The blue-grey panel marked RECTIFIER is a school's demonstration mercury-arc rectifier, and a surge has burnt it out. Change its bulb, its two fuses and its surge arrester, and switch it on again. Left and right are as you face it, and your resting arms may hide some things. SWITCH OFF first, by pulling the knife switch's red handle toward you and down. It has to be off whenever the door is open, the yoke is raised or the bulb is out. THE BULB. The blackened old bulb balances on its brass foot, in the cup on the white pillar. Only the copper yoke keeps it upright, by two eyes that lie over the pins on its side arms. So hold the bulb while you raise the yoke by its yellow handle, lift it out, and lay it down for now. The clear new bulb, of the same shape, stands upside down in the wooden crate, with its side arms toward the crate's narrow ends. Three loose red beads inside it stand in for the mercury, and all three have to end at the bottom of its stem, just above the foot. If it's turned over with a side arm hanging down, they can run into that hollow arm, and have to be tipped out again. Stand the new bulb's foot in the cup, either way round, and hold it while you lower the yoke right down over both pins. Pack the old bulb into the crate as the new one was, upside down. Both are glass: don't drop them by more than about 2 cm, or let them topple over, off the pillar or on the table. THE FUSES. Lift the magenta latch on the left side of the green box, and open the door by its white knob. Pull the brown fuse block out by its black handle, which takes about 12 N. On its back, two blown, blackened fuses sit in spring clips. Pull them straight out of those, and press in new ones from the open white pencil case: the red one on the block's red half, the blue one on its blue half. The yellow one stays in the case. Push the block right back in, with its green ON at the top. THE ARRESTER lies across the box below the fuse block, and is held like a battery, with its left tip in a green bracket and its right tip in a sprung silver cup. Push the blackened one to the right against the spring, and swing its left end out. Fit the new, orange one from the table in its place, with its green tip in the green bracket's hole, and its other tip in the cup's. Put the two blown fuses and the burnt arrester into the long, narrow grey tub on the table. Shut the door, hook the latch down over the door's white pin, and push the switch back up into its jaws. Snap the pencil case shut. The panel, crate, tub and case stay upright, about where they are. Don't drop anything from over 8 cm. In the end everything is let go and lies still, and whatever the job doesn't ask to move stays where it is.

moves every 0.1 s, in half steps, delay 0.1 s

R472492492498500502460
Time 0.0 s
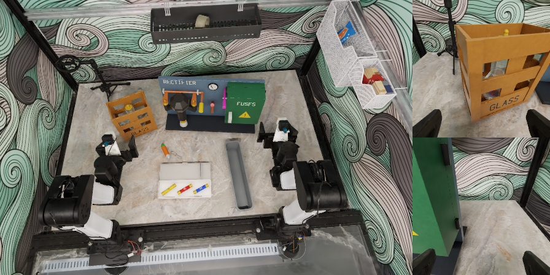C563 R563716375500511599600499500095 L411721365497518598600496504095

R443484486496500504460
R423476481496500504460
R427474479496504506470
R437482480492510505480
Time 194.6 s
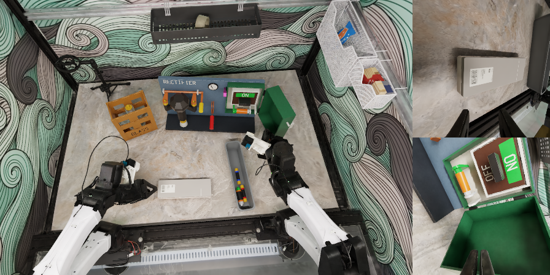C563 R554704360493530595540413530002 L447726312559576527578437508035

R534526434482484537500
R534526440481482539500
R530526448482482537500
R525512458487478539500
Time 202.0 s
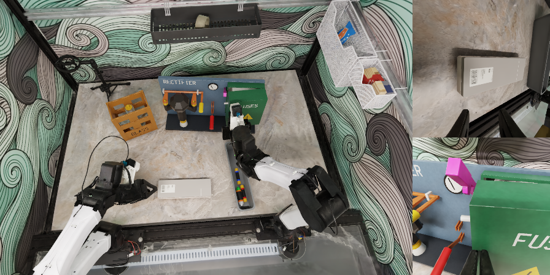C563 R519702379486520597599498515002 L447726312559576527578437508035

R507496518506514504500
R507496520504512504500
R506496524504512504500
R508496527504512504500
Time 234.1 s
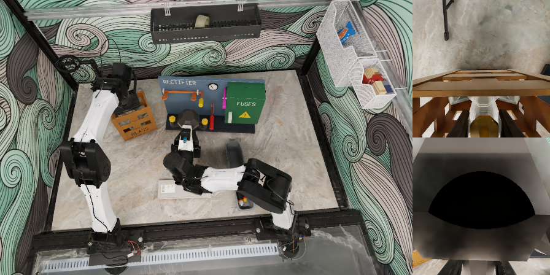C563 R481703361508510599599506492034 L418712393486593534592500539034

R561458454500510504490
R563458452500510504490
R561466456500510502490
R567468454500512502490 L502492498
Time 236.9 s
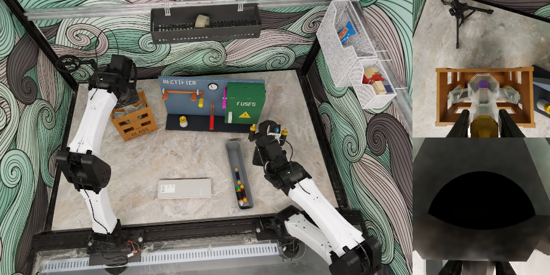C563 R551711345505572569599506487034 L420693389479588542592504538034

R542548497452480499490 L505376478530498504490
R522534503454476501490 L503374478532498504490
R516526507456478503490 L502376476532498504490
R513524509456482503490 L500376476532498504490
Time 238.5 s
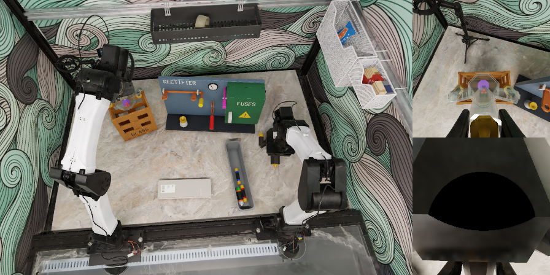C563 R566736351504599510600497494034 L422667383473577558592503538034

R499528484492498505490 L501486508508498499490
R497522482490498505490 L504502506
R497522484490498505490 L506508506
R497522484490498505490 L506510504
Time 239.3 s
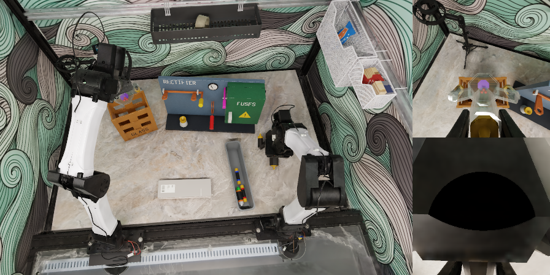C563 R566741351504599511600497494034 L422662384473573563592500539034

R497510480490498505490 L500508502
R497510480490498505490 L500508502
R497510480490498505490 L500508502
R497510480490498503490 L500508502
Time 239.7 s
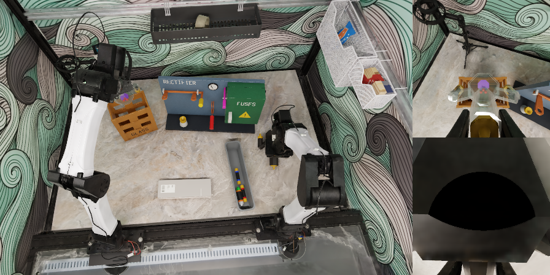C563 R566741352503599511600498494034 L422663384473573563592500539034

R497510482490500503490 L500506502
R497510482490500501490 L500504502
R497510482490500501490
R497510484490500501490
R499510486492500501490
R499508486492500501490
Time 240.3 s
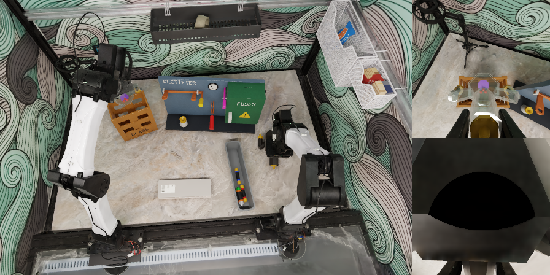C563 R566741352502599511600498494034 L422663384473574562592500539034

R499508486492500501490 L502504502
R497508486494500502490
R497508486492500499490
R497508486494500500490
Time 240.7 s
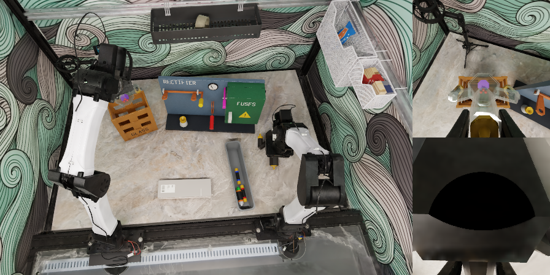C563 R566741352502599511600499495034 L422664384473574562592501539034

R499508486494500500490
R499508486494500500490
R499508486494500500490
R499508486494500500490
R501508486494502500490
R501508486494502500514
R501508486494502500510
R501504490496500500507
R503488512506500498500
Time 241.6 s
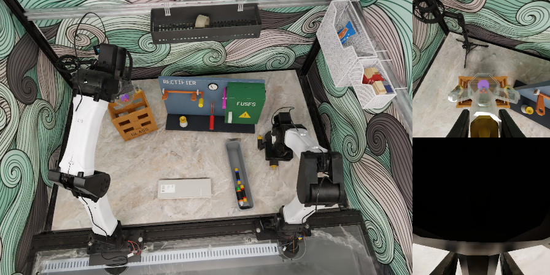C563 R566744348501600505600499495045 L422664384473574562592501539034

R501488512
R501488512
R503488512
R503488512
R501464510
R499442510506500500500
R495424512508500501500
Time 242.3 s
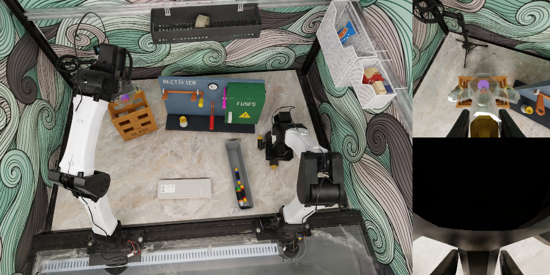C563 R566742348501600504600499495044 L422664384473574562592501539034

R492420505508500501500
R470430500514498503492
R452436497520498503492
R432444501530498506484
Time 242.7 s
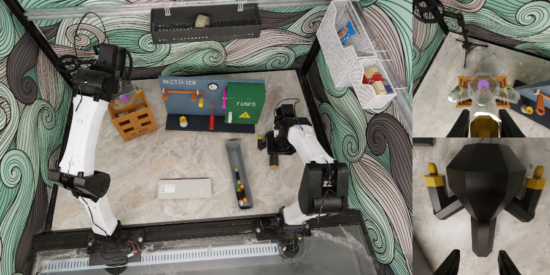C563 R564730349501599511600500496039 L422664384473574562592501539034

R423450509538498509484
R435466510534502508484
R435472520536502508485
R430470529540502509488
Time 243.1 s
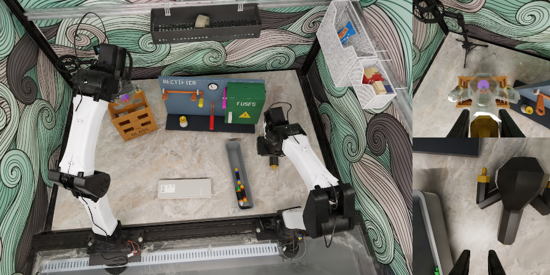C563 R552722348496597525600503501015 L422664384473574562592501539034

R434472534540502509495
R431466540544502509500
R431462548547504509500
R435464548546504507500
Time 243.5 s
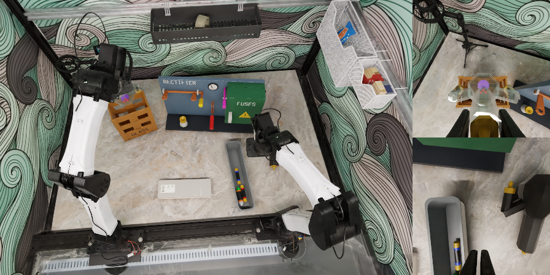C563 R540719349492592539600506506003 L422664384473574562592501539034

R432460554547504509500
R432456560551504509500
R436458558547502509500
R432456562549500509500
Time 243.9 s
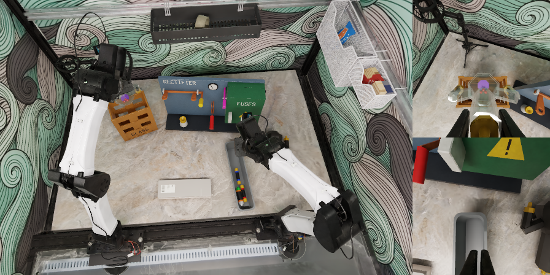C563 R529715353488583554599507512003 L422664384473574562592501539034

R430454565551500509500
R432462560548500507500
R430460561548500507500
R428454563552498507500
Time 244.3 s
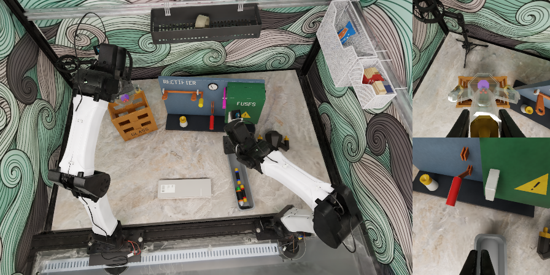C563 R519711358484572568598506517003 L422664384473574562592501539034

R432454560547498509500
R430450559549496509500
R432446558549496509500
R432448556550496507500
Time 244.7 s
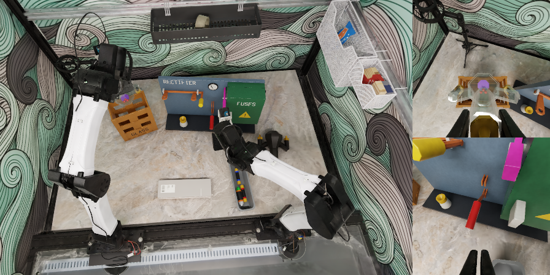C563 R508708365480559578597504522003 L422664384473574562592501539034

R449452543540498509500
R457452537538500509500
R462450536533500510500
R462454534532500508500
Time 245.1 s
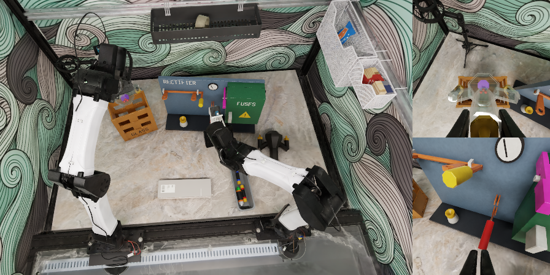C563 R501706369477548585597501526003 L422664384473574562592501539034

R464458530530498508500
R466454528527500510500
R468452526527500510500
R470454524525500510500
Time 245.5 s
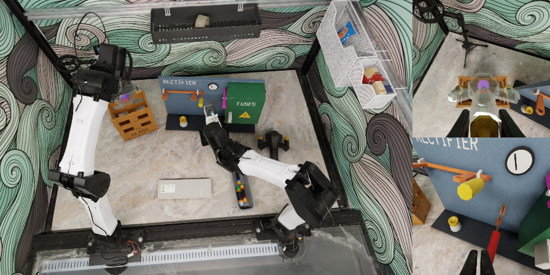C563 R497705372475542587596499528003 L422664384473574562592501539034

R472456522523500510500
R472456522523500512500
R475458518521500511500
R481460517519500511500
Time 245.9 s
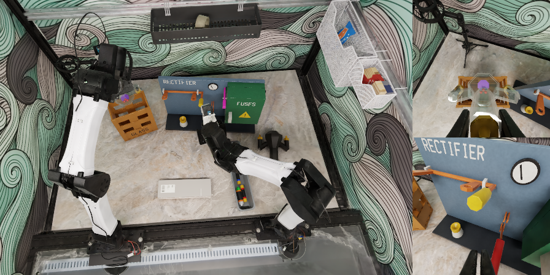C563 R495704373474538589596498529003 L422664384473574562592501539034

R485464513515502509500
R487466513513502509500
R487468511513502509500
R487470511513502509500
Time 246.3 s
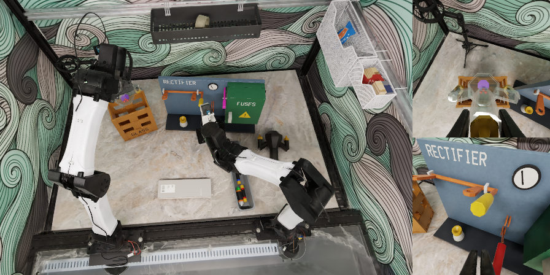C563 R494703374474535590596498529003 L422664384473574562592501539034

R489474509511502509500
R493478508510502507500
R496482506506502504500
R498490504
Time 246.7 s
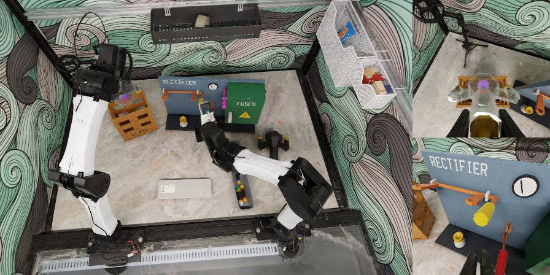C563 R493700375473531591596499528003 L422664384473574562592501539034

hold
R500504498
R500506498
R500506498
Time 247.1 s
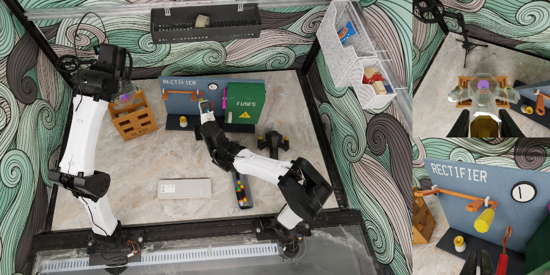C563 R492698376474529592596500528003 L422664384473574562592501539034

R502506498
R502506498
R502506498
R502506498
R502506498
R502506498
R499508512
R496508526
R494502536
R491488538
R496470532498498502500
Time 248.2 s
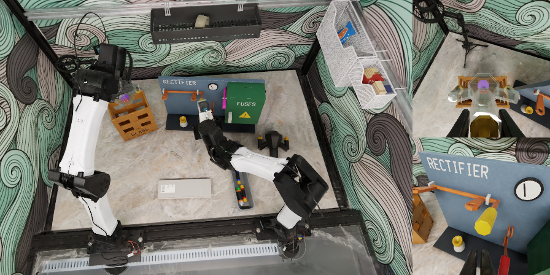C563 R492700378475531592596498527003 L422664384473574562592501539034

R496460526494496502500
R498458524488496499500 L507500478504512504490
R501458522486496499500 L515500459509524509490
R502452526486498499500 L518496439513534513490
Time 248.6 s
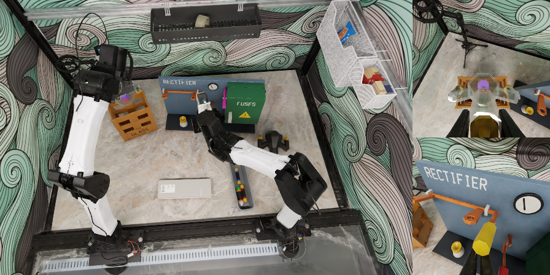C563 R491696382474534590596498528003 L423666383473574561593502538034

R502452528486498501500 L524468433523540512490
R501468520488500503500 L530448444533542510490
R501484510492500503500 L534458448531542512490
R500496504496500504500 L537474454529542514490
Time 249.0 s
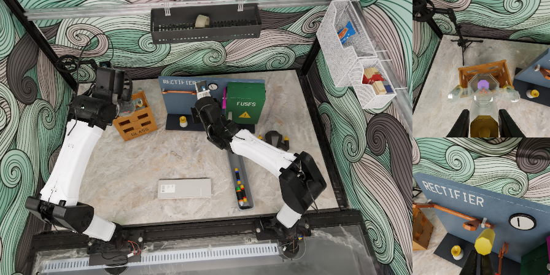C563 R491690385475540588596498528003 L425667371481569569598506521034

R500496504 L541482457527542514490
R506490476 L541486459525542512490
R512482447 L541480459527542512490
R515482449 L532474474524530508490
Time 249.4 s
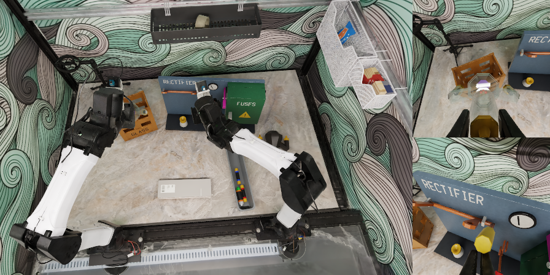C563 R491690385475542587596498528003 L430668362491563577599512502034

R512484443489504513540 L536480472526532506490
R507494450476508522540 L540488471528534506490
R506512444464512526521 L547508459528540508490
R502512440458514531500 L551512455528542508490
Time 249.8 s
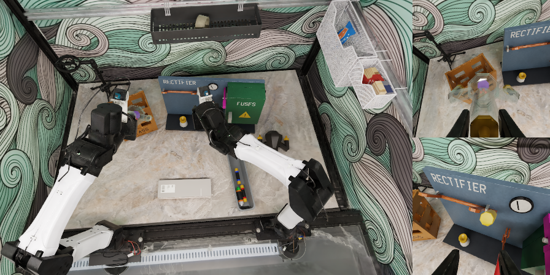C563 R492690377474546585596504527042 L434670356500556583598518488034

R498504436456514535500 L555514460532542506490
R500500434455514537500 L559518464534542504490
R500502434456514535500 L562522466536542502490
R501506432454514533500 L564522468536542500490
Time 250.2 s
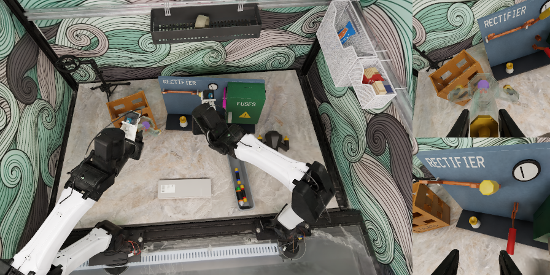C563 R491693369472560575596522517043 L441680347514550585592524471034

R499502448466510526500 L549500483532532498490
R499502448466510526500 L551496485532530494490
R498502444466510528500 L557498484535532492490
R497494452472508524500 L553496483531528492490
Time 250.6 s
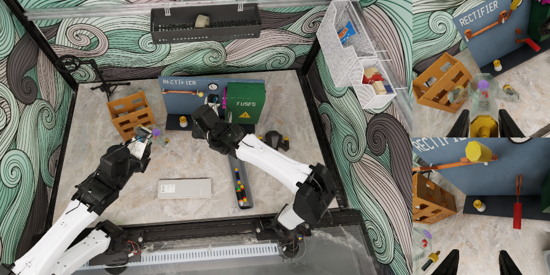C563 R491696362470570565593535506043 L447688343526544586586530459034

R495492450470508526500 L557504482531530492490
R496492446466510528500 L563502484535532490490
R495492454472508524500 L555492488533528488490
R497492452468510526500 L565490486533530486490
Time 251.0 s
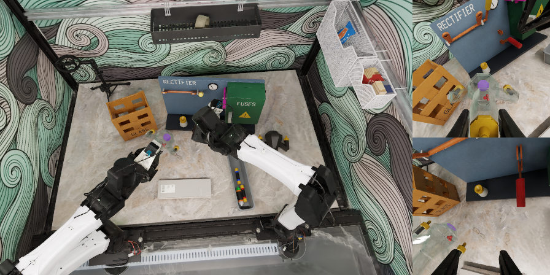C563 R490698356465576555589545495043 L454697339537539584579534450034

R497492452466510528500 L575482489535532482490
R501492460470508522500 L567476492533528480490
R501492460466508522500 L571482495531528482490
R501492460464508524500 L573478495531528480490
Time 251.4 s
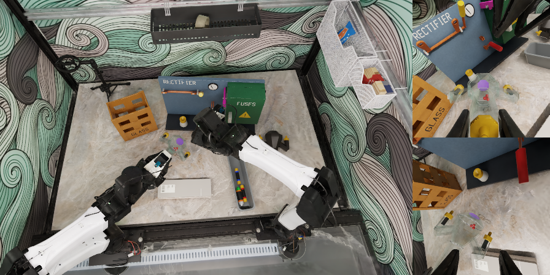C563 R489699350460580545584551484043 L462703336548533581573536442034

R504490470471506520500 L564468496531524480490
R506490474469506518500 L561464494530524478490
R504488476467504518500 L556454496530524478490
R501486478467504518500 L554452496528522478490
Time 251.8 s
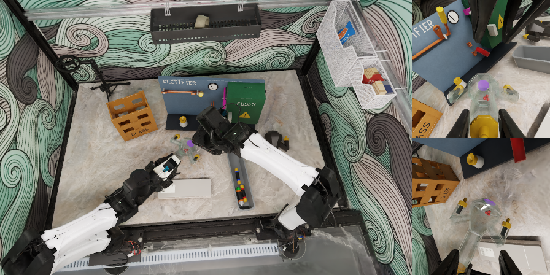C563 R489700347455583534579555472043 L470708336556528578568538437034

R501494480467502514500 L551456493525520480490
R503502480469502510500 L545458491523520480490
R503506482471500508500 L539460491521518481490
R503506484474500506500 L533462490519516483490
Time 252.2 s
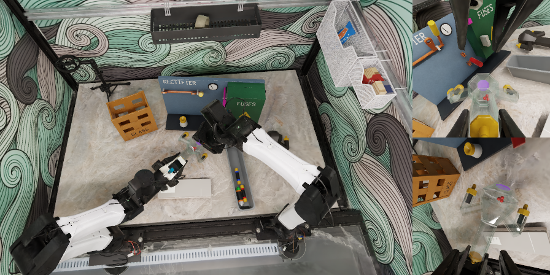C563 R489698346450583525574556463043 L476708337562522575565539435034

R503502486476500506500 L531462490519514485490
R501502488480500505500 L525464490517514485490
R503502486471502508500 L519464491517512487490
R505502486459502511500 L515464491515510487490
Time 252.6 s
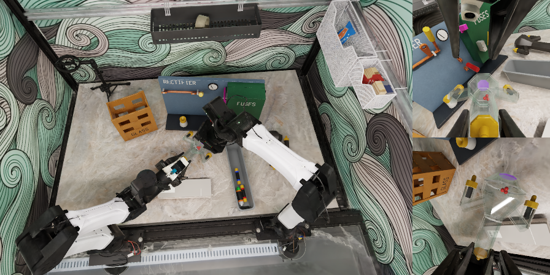C563 R489698345448584517573554457043 L479707337565519574564539434034

R507502484449502515500 L511464491515508489490
R507504480445502516500 L511468491513508489490
R504502470441500518500 L511472491511508491490
R502500466441500518500 L509474491511508491490
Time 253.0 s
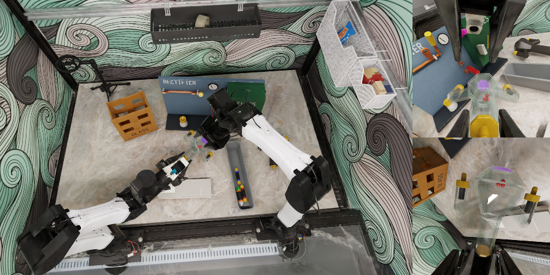C563 R490699346443582502568548445043 L480706337566516573564539434034

R500496470455500515500 L507478492509506493490
R502494472469498510500 L504484496506504494490
R500492474482498507500 L502490498
R501492482488498505500 L500496500
